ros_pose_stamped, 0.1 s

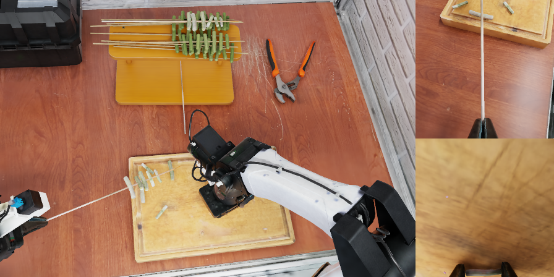R 210 -134 37, -1 -1 -100, 48 -88 0, 30. L 161 227 104, 27 -65 -71, -92 -38 0, 1. Camera -4 -5 872, 40 -11 -91, -5 -99 10
right_pose: {position: {x: 0.2098, y: -0.1339, z: 0.0367}, orientation: {x: 0.969, y: 0.246, z: -0.006, w: 0.002}}
right_gripper: {position: 0.0305}
left_pose: {position: {x: 0.1613, y: 0.2266, z: 0.1044}, orientation: {x: 0.769, y: -0.514, z: 0.314, w: 0.213}}
left_gripper: {position: 0.0009}

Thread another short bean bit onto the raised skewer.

right_pose: {position: {x: 0.2179, y: -0.1267, z: 0.0751}, orientation: {x: 0.956, y: 0.295, z: -0.007, w: 0.002}}
right_gripper: {position: 0.0274}
left_pose: {position: {x: 0.1616, y: 0.2265, z: 0.1046}, orientation: {x: 0.769, y: -0.514, z: 0.315, w: 0.212}}
left_gripper: {position: 0.0000}
